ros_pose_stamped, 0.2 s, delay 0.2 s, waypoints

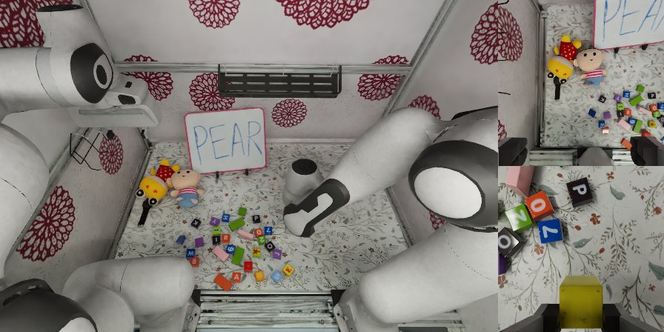R 298 -98 92, 0 0 -100, 98 -20 0, 28. L 330 374 466, 0 0 -100, 1 -100 0, 78. Camera -125 62 888, 64 -1 -77, 0 -100 0
right_pose: {position: {x: 0.2981, y: -0.0984, z: 0.0919}, orientation: {x: 0.774, y: 0.633, z: -0.001, w: 0.001}}
right_gripper: {position: 0.0284}
left_pose: {position: {x: 0.3304, y: 0.3738, z: 0.4661}, orientation: {x: 1.000, y: 0.006, z: -0.002, w: 0.001}}
left_gripper: {position: 0.0777}

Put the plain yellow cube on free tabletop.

right_pose: {position: {x: 0.3162, y: -0.1436, z: 0.0656}, orientation: {x: 0.725, y: 0.689, z: -0.001, w: 0.001}}
right_gripper: {position: 0.0186}
left_pose: {position: {x: 0.3301, y: 0.3739, z: 0.4662}, orientation: {x: 1.000, y: 0.005, z: 0.000, w: 0.001}}
left_gripper: {position: 0.0780}
